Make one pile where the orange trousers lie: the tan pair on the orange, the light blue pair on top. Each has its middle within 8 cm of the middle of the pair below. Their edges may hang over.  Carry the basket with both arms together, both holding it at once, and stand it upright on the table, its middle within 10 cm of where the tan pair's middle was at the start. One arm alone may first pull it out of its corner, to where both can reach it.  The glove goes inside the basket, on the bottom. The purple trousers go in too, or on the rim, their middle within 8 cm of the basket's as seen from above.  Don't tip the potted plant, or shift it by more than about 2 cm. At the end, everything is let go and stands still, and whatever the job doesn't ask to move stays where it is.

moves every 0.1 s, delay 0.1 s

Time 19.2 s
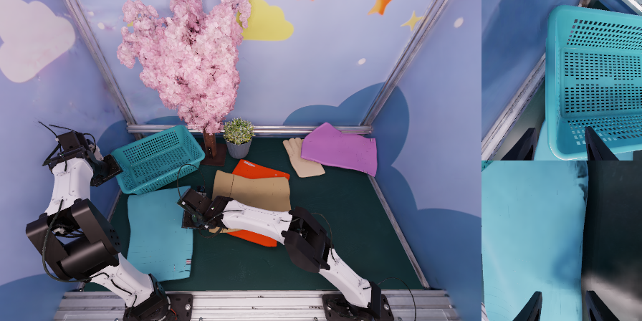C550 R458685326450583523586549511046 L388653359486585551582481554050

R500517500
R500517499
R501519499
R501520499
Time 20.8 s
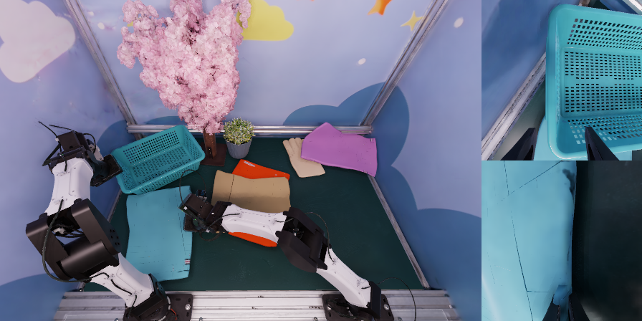C550 R457691326448582524585551512010 L388653359486585551582481554050

R503506498
R503505499
R503506498
R503505498
R504505499
R503505499
R503505499
R503505499
R503505499
R503505499
R503505499
R507498500
R511491502
R519477506499500499491
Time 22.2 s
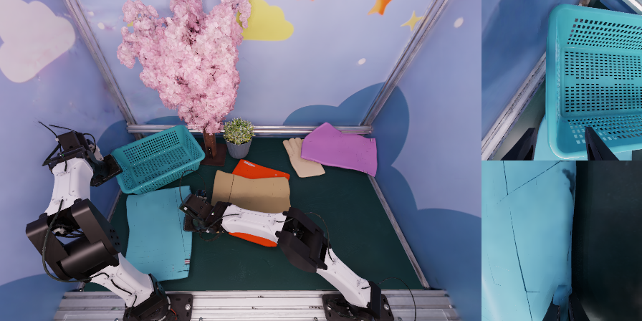C550 R457691326448582525585551512010 L388653359486585551582481554050

R526461510
R533444511499500500491
R535426517
R533410521501500507491
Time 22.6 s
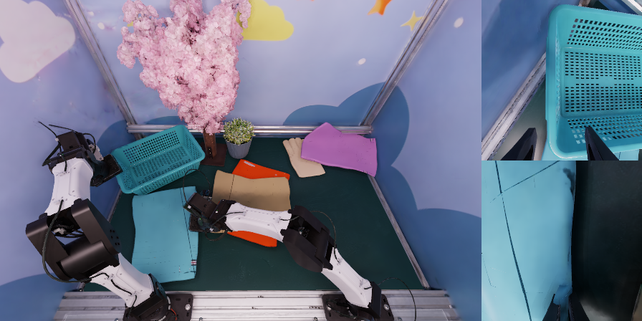C550 R465691326455586522589544510010 L388653359486585551582481554050

R526395523503499512491
R524389522504498514491
R523390520505498514491
R523390519505497514491
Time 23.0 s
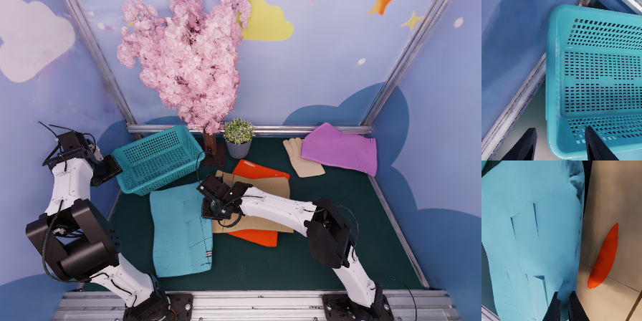C550 R478676331458588521591541506010 L388653359486585551582481554050

R521387519506497515491
R521382519506497516491
R524380518507497516491
R530388516507497516491
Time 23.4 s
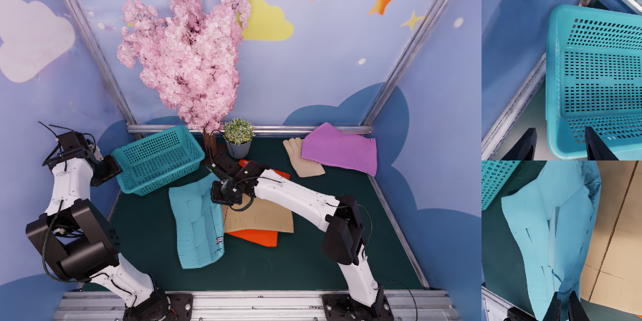C550 R486660337458589520591542505010 L388653359486585551582481554050

R537398514507497516491
R544420511507497514491
R546434511508496514492
R546455511509496513491
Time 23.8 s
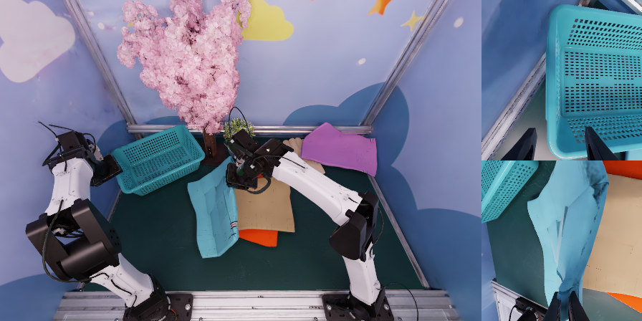C550 R499647343458589519591542502010 L388653359486585551582481554050

R545471511510495513492
R540480514512495514492
R535482518514495515492
R530481523516495516492
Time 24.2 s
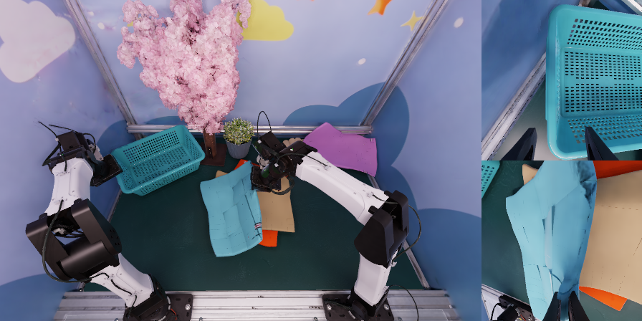C550 R520656344462592514592538498010 L388653359486585551582481554050

R528481526518495516492
R526484527518495515492
R524487527518495515491
R520490528518495514492
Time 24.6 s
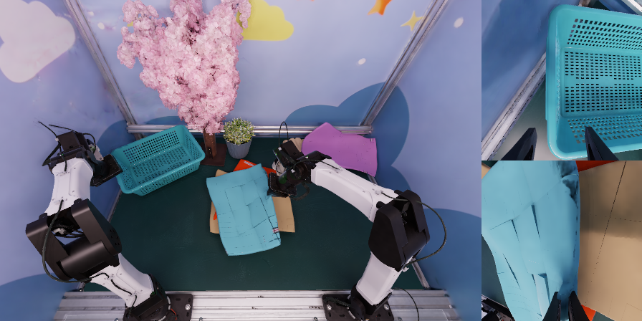C550 R535668346462591513592539498010 L388653359486585551582481554050

R518493529519495514492
R516494531519495514492
R515497532519496513492
R510494532519496512492
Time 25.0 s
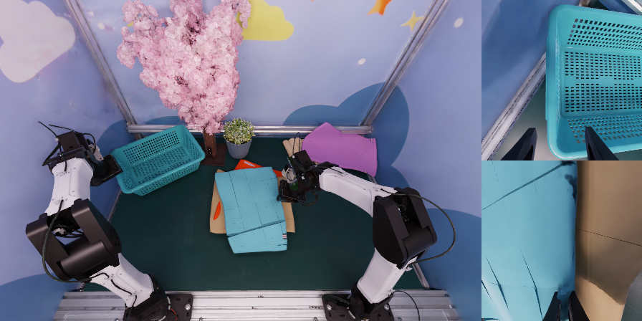C550 R545680347459590513591542499010 L388653359486585551582481554050

R507495531518496510492
R503492529516497509492
R502491527514498507492
R501488525513499505492
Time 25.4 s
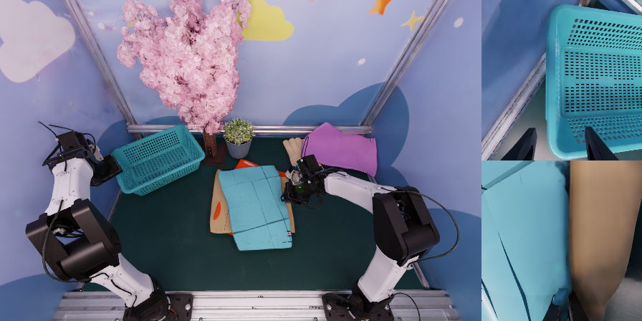C550 R549684349453587516588547503010 L388653359486585551582481554050

R500486523512499504492
R500485522511500504492
R500485521511500504492
R500485521511500504492
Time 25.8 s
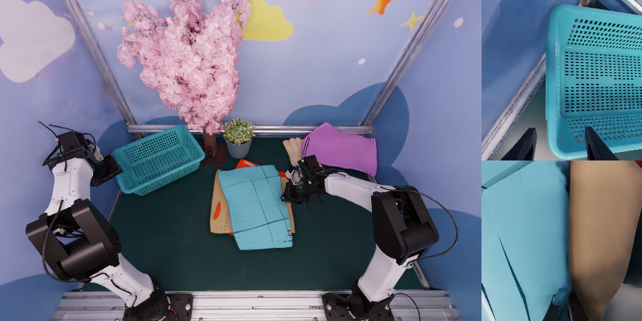C550 R549685350452586517587548504010 L388653359486585551582481554050

R500485521511500503492
R500485520510500503492
R499486516508500503492
R498488512506500502524
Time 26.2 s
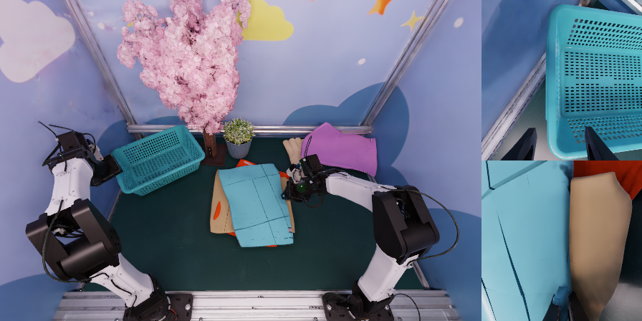C550 R550684353451585521587549507010 L388653359486585551582481554050

R497489508505500502524
R496490504503500502519
R496491501
R496492499
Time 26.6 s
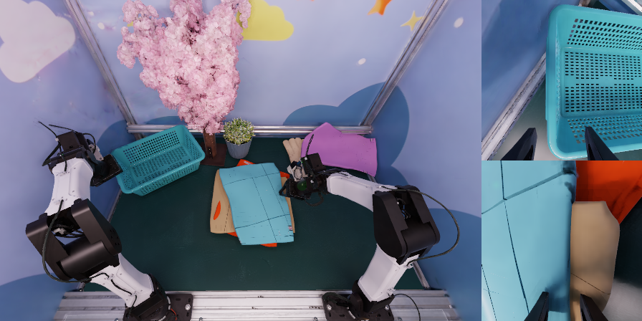C550 R550684356451583525587549508032 L388653359486585551582481554050

R496493498
R496493498
R497493498
R498493499
R498495499
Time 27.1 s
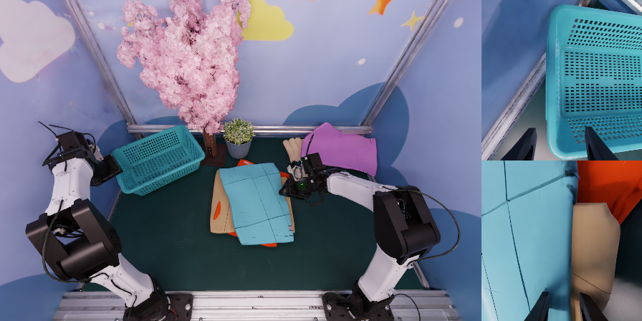C550 R550683356450583526587549509032 L388653359486585551582481554050

R499498498
R499501498
R500501498
R500501498
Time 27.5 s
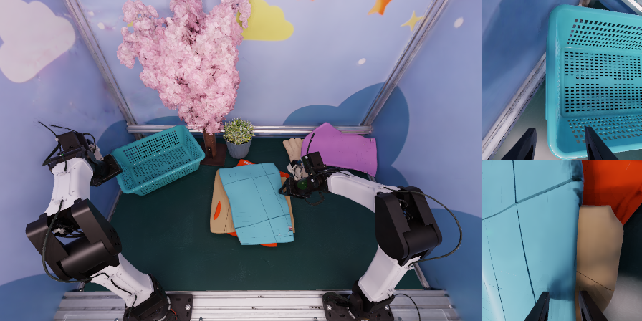C550 R549681356450582526586550509032 L388653359486585551582481554050

R501501499
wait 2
R501494499 L500509501
R502486498 L499518501
R504470497500500500510 L499534501
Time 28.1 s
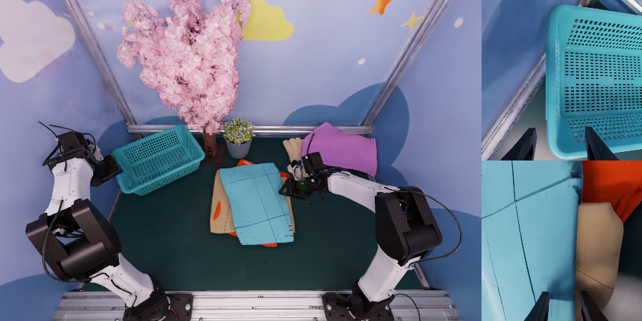C550 R550681355450583525586550508032 L388653359486584552582481554050

R505456497501499500510 L499548501
R506447496501499500513 L499549502
R509447493500499499507 L497544505
R510458490498499499508 L496534507
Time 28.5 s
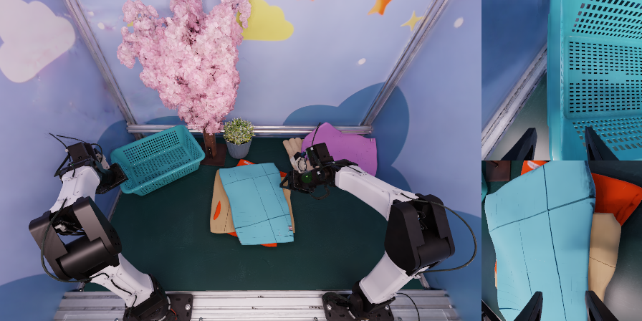C550 R550666356449581528586551510046 L389664358487585550582481554050

R510469488496499498505 L496531506
R509483489495499498505 L497525505
R507490491496499498500 L499521503
R505497494497499498500 L500519501498500499479
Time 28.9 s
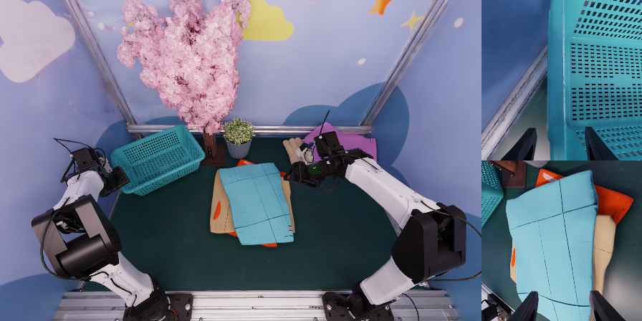C550 R552655354449581527586551509054 L388668359485584553582481554050

R503499497 L501519499497500499479
R502499500 L501520498497500498488
R502499501 L502521498496500498500
R502499502 L502518498497500498500
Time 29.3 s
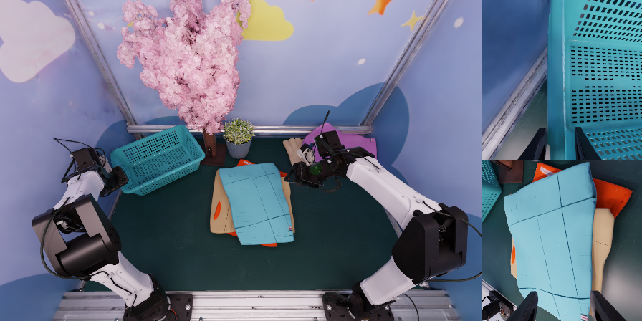C550 R552654352449583525586550507054 L388669360485583553582481553030

R502499502 L501512499
R502499503 L501504500499500500470
R502500502 L500499501500500500470
R502501501 L499498501500500501485
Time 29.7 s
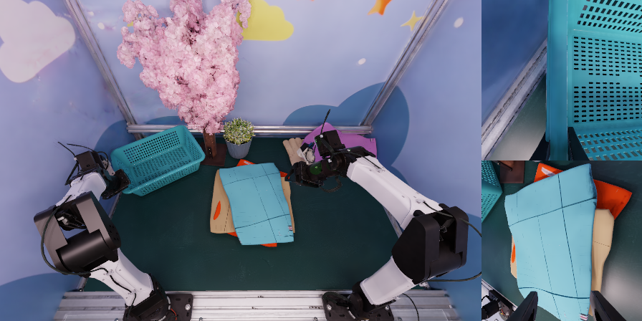C550 R553654352449583525586550508054 L388673359487585551582480554015

R501502501 L499499500500500501485
R500502501 L499499500500500501485
R500502500
R500502501
R500502500
L499499500
hold
R500502501
L498499500
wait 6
R493501498 L499499492500501501490
R486501495501500499500 L499499485500502501490
R473500490503500497500 L500499468500505500490
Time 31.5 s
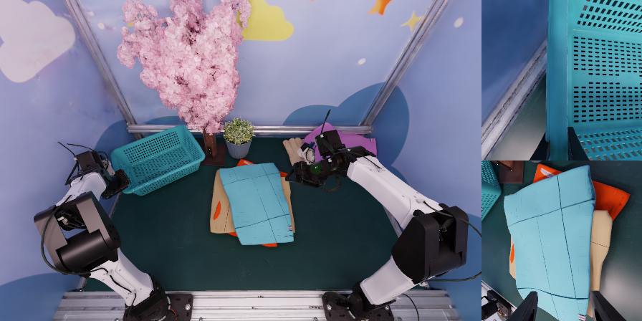C550 R553654353450583525587549509054 L388673359487584552582480553015

R461499486505499496500 L501499452499507500490
R450498480506500495500 L504499439498510499490
R446496478508502494500 L505499436498512499490
R444493479510503494500 L509499435498513499490
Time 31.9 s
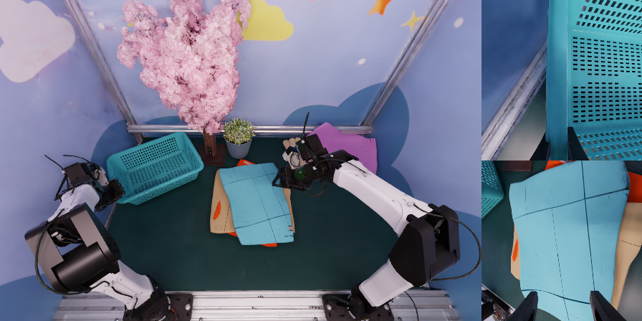C550 R536655346454585525589543516054 L387672344489584553585480549015

R444492480511505494500 L512499437499515500490
R445491483511506494500 L518500438500516499490
R443490487512506494500 L522501440500518499490
R442493490511506494500 L526502443500519499490
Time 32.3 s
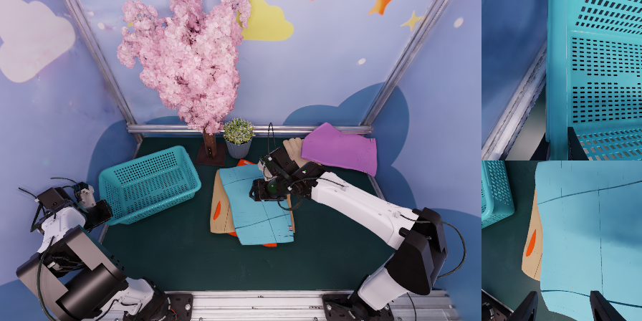C550 R517654337458586530591536522054 L386672326491584553587481545015

R443497488510507493500 L529502446500520499490
R446498487510507493500 L529503453500519499490
R448499485509506492500 L528503460500518498490
R455500485509506492500 L525503473500516498490
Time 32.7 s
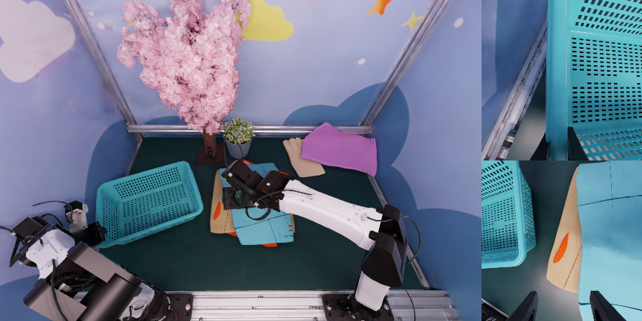C550 R495652331462584539592530526054 L389672309496584554591481537015

R461501487508506491500 L523502481501513498490
R473503490506506491500 L521501490501511499490
R480503492505506492500 L518501494501508499490
R492504495504505492500 L515500497501507499490
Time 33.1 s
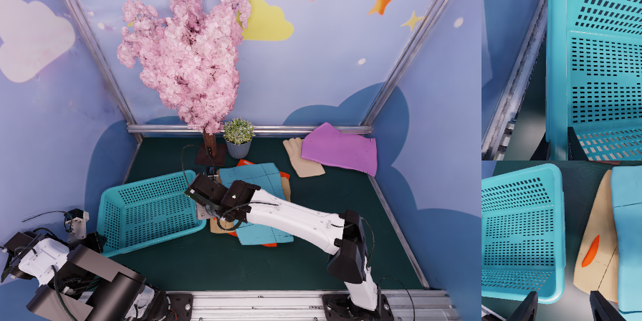C550 R477651326466582545593524527054 L391672304500584554593480530015

R498504497503504493500 L513500497501505499490
R505504499502504494500 L512500498501505499490
R506504500501503496500 L511500498501504499490
R506504500501503496500 L509500498500503499490
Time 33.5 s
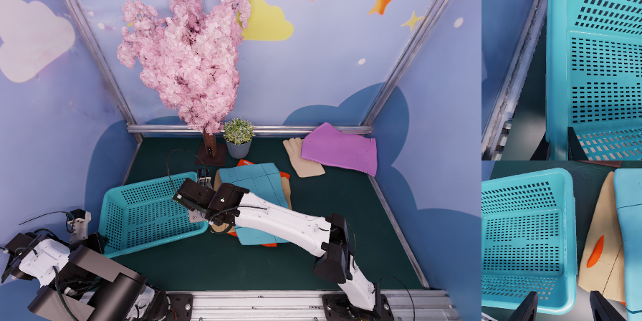C550 R475651325470583547595519526054 L393672303503584554594480527015

R505504500501502497500 L506500499
R504503500501502498500 L503500500
R503504500501502498500
R503504500
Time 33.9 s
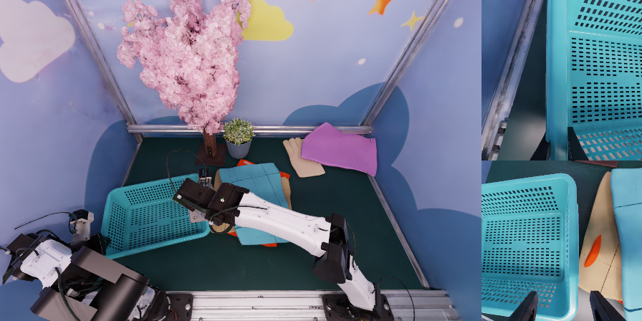C550 R475651325471583548595519525054 L395672303504584554595480525015

R503504499
R502504499
R502504500
R501504500
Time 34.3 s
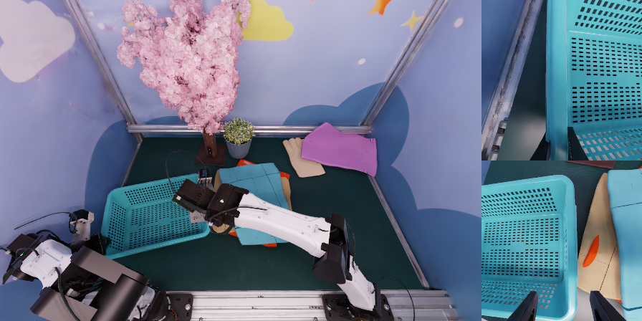C550 R476651325472583549595518524054 L395672303504584554595480525015

R501504500
R501503500
R500502500
R500501500
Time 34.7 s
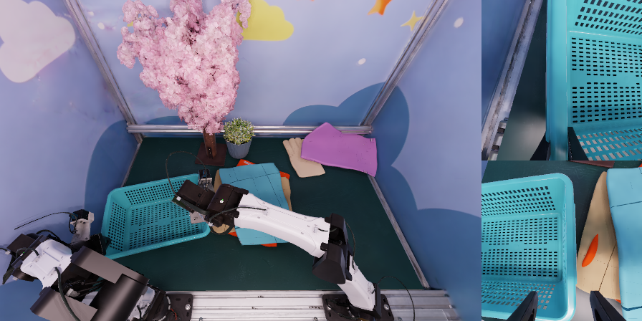C550 R476652325473583549596517524054 L395672303504584554595480525015

hold
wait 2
R500507499
R500515499
R500528499
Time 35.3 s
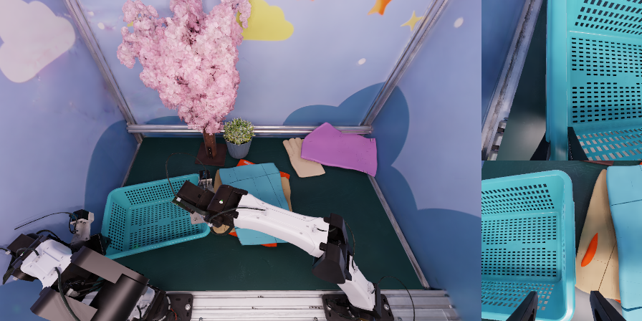C550 R477655325475584548596515524054 L395672303504584554595480525015

R497529499501499504500
R493522500503499506500
R489510502504499509500
R485494504505499511500
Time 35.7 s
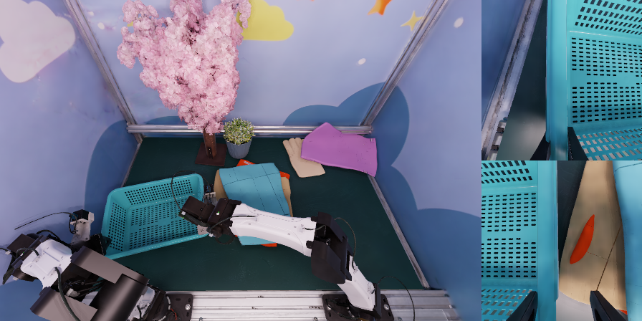C550 R480673323481587546597509523054 L395672303504584554595479525015

R487491503504499510500
R491486502503499508476
R494483501503499506476
R499484500502499504486 L498499500
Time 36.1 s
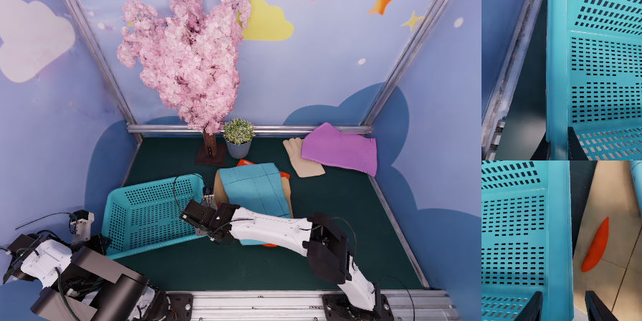C550 R476675324475584548596515524038 L395672303504584554594479526015

R504486500 L498499501
R504486500 L498499501
R504486500 L498499501
R504486499501499500469 L498499500
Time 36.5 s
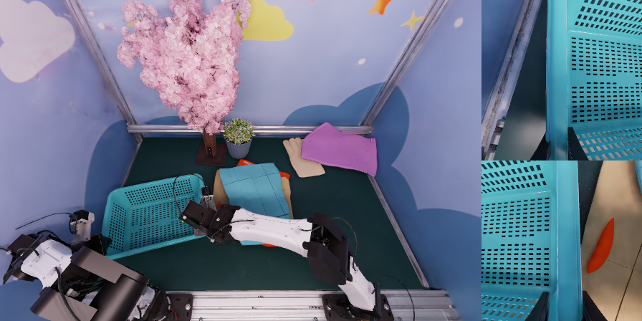C550 R475675324473583548596517524031 L395672303504584554594479526015

R503487500501499500469 L498499501
R502492499500498499482 L497498501
R502494500501497499483 L495498502501501503490
R501494499501497499483 L495498502501501503490
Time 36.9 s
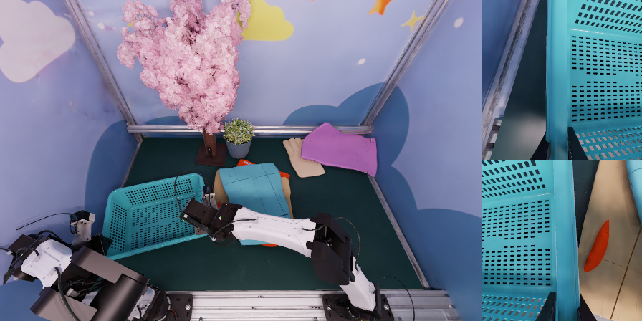C550 R476673324473583549596518522018 L396673302506585553594477526015

R500495499501497499490 L495498502501501503490
R500496499 L494498502502501503490
R500496500 L494498502502501504490
R499496500 L494498503502501504490
R499497500 L494498502501501504490
